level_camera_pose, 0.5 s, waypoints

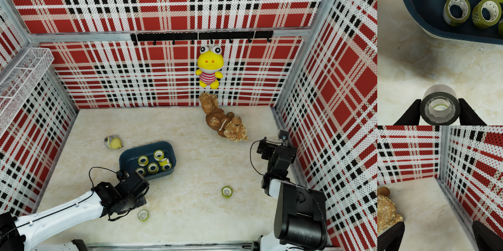R 359 752 518, 33 24 91, 94 -4 -33, 86. L -219 834 307, 3 93 36, 92 -16 35, 45. Camera 904, -1 78 63, 100 1 0
R590688380533524591594496467086 L445709327503593536592484535045

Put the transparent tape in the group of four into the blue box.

R590688379 L443696358507592538600495495027
